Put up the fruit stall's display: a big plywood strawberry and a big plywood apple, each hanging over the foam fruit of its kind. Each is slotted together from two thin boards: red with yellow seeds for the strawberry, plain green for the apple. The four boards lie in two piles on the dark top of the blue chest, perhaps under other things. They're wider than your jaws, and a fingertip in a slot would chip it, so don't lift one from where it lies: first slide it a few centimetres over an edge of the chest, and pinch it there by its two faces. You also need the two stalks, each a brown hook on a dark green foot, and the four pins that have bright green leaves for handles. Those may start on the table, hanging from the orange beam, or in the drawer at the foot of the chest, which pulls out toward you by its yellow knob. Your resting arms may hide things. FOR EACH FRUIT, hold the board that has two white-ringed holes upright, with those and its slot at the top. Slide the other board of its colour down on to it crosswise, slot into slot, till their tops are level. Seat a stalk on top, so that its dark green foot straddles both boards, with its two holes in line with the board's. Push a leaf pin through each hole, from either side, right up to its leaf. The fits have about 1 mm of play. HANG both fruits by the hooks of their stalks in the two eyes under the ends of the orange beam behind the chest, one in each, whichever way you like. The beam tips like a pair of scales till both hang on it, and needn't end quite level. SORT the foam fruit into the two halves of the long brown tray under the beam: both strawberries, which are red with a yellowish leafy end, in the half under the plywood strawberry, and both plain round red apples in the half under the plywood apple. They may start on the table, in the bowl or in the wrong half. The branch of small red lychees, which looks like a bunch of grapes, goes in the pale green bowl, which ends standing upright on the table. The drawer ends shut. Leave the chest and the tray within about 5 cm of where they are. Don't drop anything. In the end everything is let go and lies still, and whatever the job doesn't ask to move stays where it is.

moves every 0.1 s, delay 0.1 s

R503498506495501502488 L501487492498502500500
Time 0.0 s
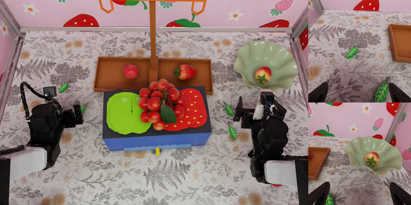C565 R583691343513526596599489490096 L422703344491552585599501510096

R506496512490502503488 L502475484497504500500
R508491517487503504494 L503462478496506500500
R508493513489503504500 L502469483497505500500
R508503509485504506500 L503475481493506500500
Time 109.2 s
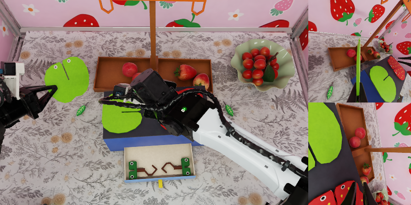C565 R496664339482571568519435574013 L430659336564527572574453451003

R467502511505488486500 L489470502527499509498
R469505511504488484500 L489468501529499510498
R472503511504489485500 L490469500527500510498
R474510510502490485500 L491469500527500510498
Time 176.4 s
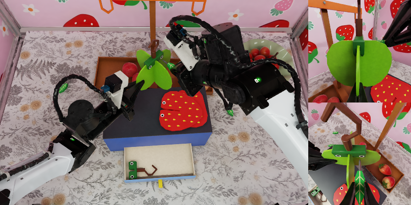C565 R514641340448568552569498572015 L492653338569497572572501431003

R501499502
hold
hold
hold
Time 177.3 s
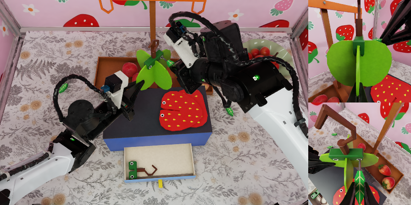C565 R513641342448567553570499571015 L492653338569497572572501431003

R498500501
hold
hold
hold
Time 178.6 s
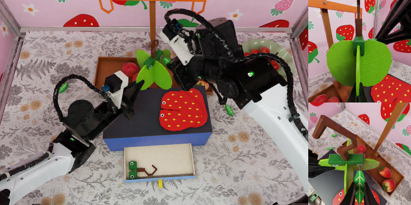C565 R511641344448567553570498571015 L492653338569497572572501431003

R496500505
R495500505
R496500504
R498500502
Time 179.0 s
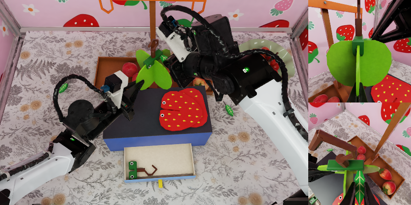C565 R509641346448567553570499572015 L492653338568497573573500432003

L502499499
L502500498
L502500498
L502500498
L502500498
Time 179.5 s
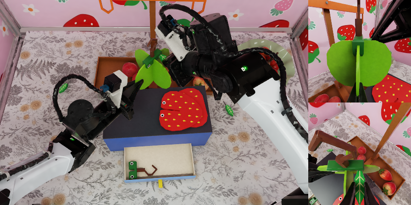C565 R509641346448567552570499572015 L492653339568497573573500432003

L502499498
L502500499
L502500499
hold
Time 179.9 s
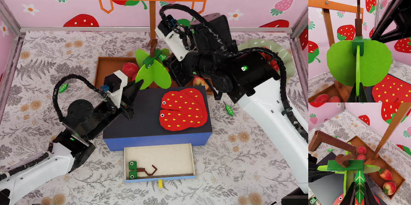C565 R509641346448567552570499571015 L492653338568497573573500432003

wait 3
R500500500500500500514
R500500500500500500509
R500500500500500500507
L496499503
R508493492 L493499506500496500498
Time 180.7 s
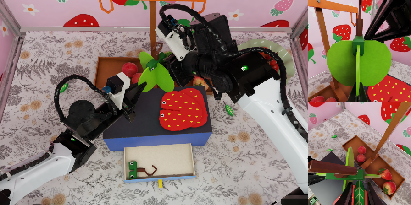C565 R509641346448568552570499571024 L494653337572497570570500428003

R515486485 L494499506500496500498
R527482479500502500521 L494499505500497500498
R538479474500503500521 L496499504
R547486474500506500511 L496499503
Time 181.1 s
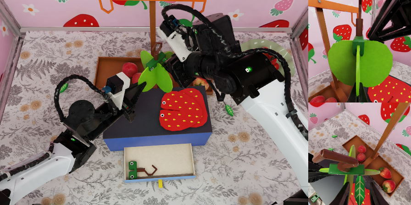C565 R513636343448566554571498570044 L494653337571497570570500429003

R552501477497507499500 L497499503
R551514481495508498500 L498499502
R536516486495505498500
R532521487495504498500
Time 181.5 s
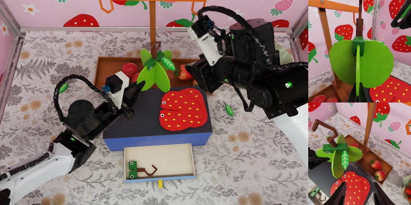C565 R529635339454566560579499562044 L493653338570497571571500430003

R532525488496504499500
R538530489497505499500
R529520492500503500500
R520521496502501501500
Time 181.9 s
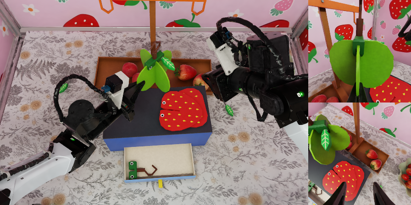C565 R538643337459569559583500556044 L493654338570498571571500430003

R515526500503500501500
R517537501502500500500 L500498500
R515528502 L500498500
R513526502503500500500 L500498500
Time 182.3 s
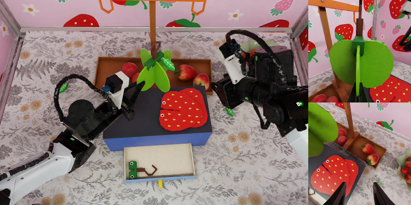C565 R545655337462571560585501552044 L493654338570498571571500430003

R513526503504500501500 L500498500
R516535503503500501500 L501497499
R513527502503500501500 L501498499
R512526503504499501500 L501498499
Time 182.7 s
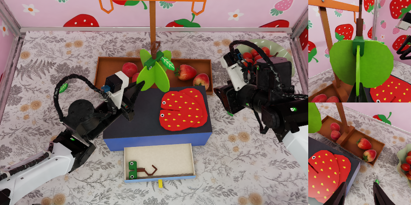C565 R550665338464571561587501550044 L493654338570498572572500430003

R512528504505499501500 L501498499
R515537503503500500500 L501498499
R511529502 L501498499
R511529504503499500500
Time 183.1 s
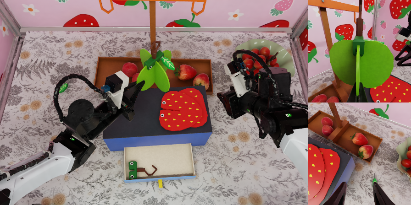C565 R554675340466570563588501547044 L493654338570498571572500430003

R513533505503499500500
R516543503502500500500
R512535501
R511532502502499500500
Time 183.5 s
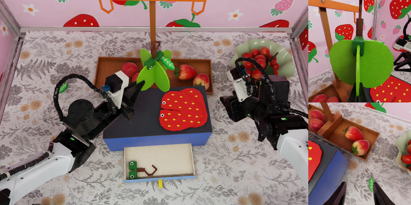C565 R559686341468570564589500545044 L493654338570498571572500430003

R512531504503500500500
R515538503
R512534500
R510527501502499500500
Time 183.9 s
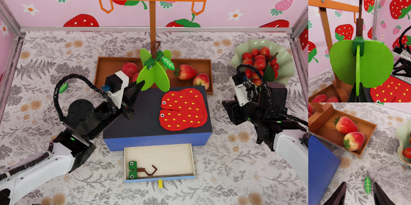C565 R563697343470570565591500542044 L493654338570498571572500430003

R507521501503499500500
R507522500
R507521497
R506518496501499500500
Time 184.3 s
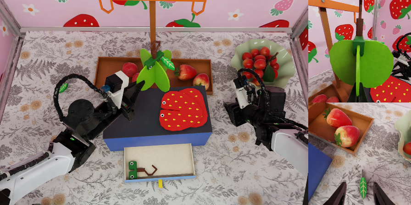C565 R566702345471569567591499541044 L493654338570498571572500430003

R504515495
R503515494
R504515494
R504515493
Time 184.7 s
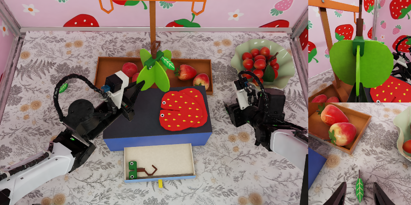C565 R567705346471567568592498540044 L493653338570498571572500430003

R504515492
R502514491
R501512491
R499509490
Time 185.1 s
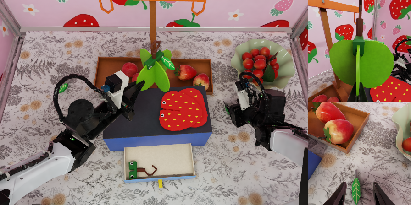C565 R568707347472567569592498540044 L493653338570497571572500430003

R499508490
R499509489
R499509489
R500507491
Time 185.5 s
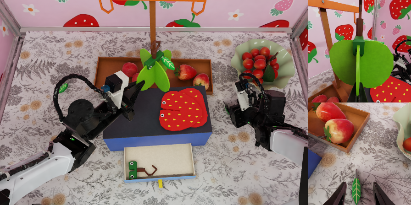C565 R568708345471568568591498541044 L493653338570497571571500430003

R500503495
R500501498
R499501498
hold
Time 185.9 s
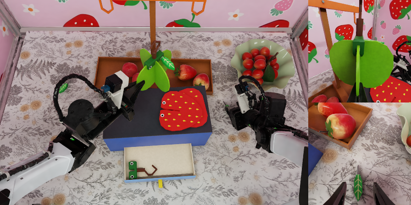C565 R568709345470568567591499542044 L493653338570497571571500430003

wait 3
R500506499
R500510498
R500513498500499500500
R500510500
R500507502
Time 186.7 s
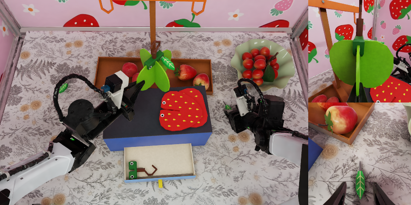C565 R568713343469569565590500543044 L493653338570497571571500430003

R500505504
R500506503
R501508503
R501508503
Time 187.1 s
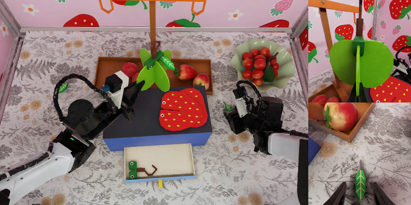C565 R568714343469569566590500543044 L493653338570497571571500430003

R501507503
R500504503
R501501503
R501500503
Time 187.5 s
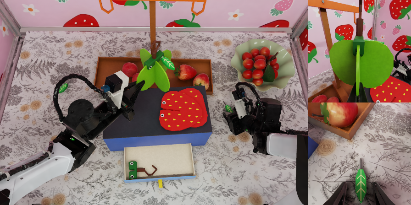C565 R568716343469569566590499543044 L493653338570497571571500430003

R500500502
hold
hold
hold
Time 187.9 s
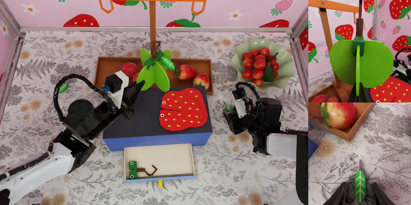C565 R568716344469568567590499543044 L493653338570497571571500430003

hold
hold
hold
R500501500500500500460
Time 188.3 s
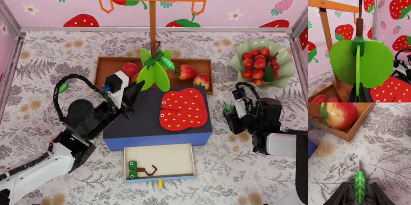C565 R568716344469568567590499543044 L493653338570497571571500430003

R500501500500500500460
R500501500500500500478
R500500500500500500487
R500500500500500500487
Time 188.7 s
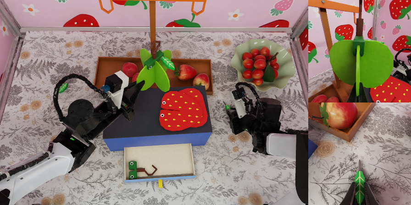C565 R568716344469568567590499543015 L493653338570497571571500430003

R500500500500500500487
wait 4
R501478494
R501456489
R494439478500498500490
R487434470500496501490
R479444462496494501490
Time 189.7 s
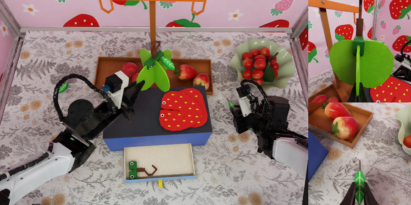C565 R568699340469564570590496543015 L493653338570497571571500430003

R473451457494493501490
R471453454493493501490
R473452453493495500490
R476451454493496500490
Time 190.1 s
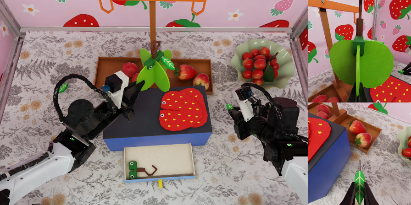C565 R558682328462563568585496552015 L493653338570497571571500430003

R478452454493498500490
R480453453493499500490
R481453453493499500490
R483452454493500499490
